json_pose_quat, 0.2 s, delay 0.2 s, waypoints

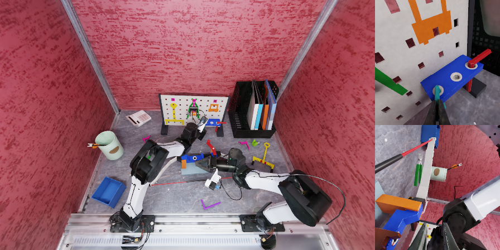R 231 -4 162, 15 98 -16, -11 17 98, 20. L 496 -47 140, 81 -54 -24, -58 -79 -21, 6. Camera -111 64 879, 63 -2 -77, -1 -100 2
{"right": {"position": [0.231, -0.004, 0.162], "rotation": [0.096, 0.006, 0.760, 0.642], "gripper": 0.020}, "left": {"position": [0.496, -0.047, 0.140], "rotation": [0.114, 0.726, -0.307, 0.605], "gripper": 0.006}}

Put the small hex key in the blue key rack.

{"right": {"rotation": [0.100, 0.002, 0.761, 0.641]}, "left": {"position": [0.496, -0.048, 0.138], "rotation": [0.115, 0.724, -0.306, 0.607], "gripper": 0.000}}
